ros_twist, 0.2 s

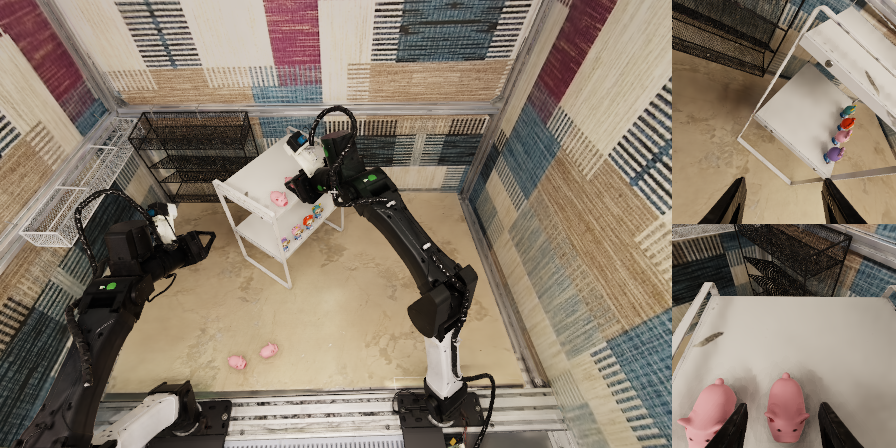R 448 28 376, 55 70 -45, 79 -62 1, 51. L 330 254 299, 81 -32 -48, -7 -88 47, 53. Camera -117 -60 898, 63 -1 -78, -3 -100 -1

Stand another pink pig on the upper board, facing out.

right_twist: {linear: {x: -0.130, y: -0.043, z: -0.013}, angular: {x: -0.10, y: 0.05, z: 0.33}}
right_gripper: {position: 0.051}
left_twist: {linear: {x: 0.000, y: 0.000, z: 0.000}, angular: {x: 0.00, y: 0.00, z: 0.00}}
left_gripper: {position: 0.053}
